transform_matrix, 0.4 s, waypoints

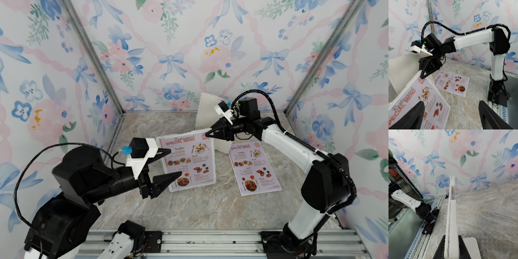R 339 16 293, -21 97 -14, 91 14 -38, 13. L 141 134 421, 44 -88 -19, -89 -45 1, 69. Camera -51 74 797, 63 0 -78, 0 -100 0
right matrix: 0.351 0.913 -0.206 0.339 0.204 0.140 0.969 0.016 0.914 -0.383 -0.137 0.293; gripper: 0.013
left matrix: 0.094 -0.893 0.439 0.141 -0.163 -0.449 -0.878 0.134 0.982 0.011 -0.188 0.421; gripper: 0.069

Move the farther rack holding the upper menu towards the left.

right matrix: 0.301 0.921 -0.250 0.372 0.164 0.208 0.964 0.063 0.940 -0.331 -0.088 0.323; gripper: 0.000
left matrix: 0.077 -0.868 0.491 0.147 -0.146 -0.497 -0.855 0.138 0.986 -0.006 -0.165 0.425; gripper: 0.070
